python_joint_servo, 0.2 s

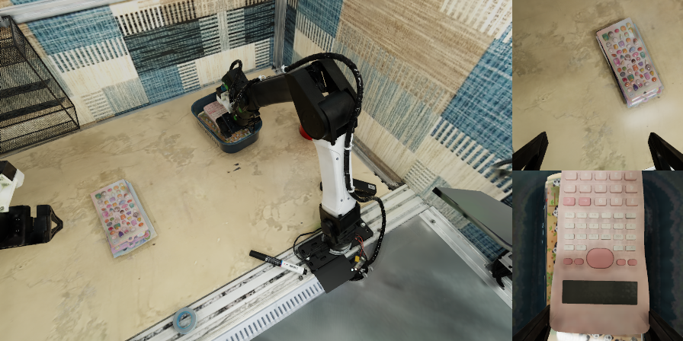R joints 7 113 75 -22 -1 -2, 468 -245 40, 48 8 -87, 14 -99 -1, 84. L joints 1 69 70 -68 9 19, 267 279 204, 38 -15 -91, -35 -94 0, 94. Camera -136 7 701, 51 -28 -81, -49 -87 0
right.servo_j([0.125, 1.964, 1.302, -0.383, -0.020, -0.027])
right.gripper.move(0.084)
left.servo_j([0.009, 1.198, 1.222, -1.181, 0.155, 0.328])
left.gripper.move(0.094)

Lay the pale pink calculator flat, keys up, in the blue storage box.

right.servo_j([0.129, 1.962, 1.296, -0.398, -0.016, -0.033])
right.gripper.move(0.094)
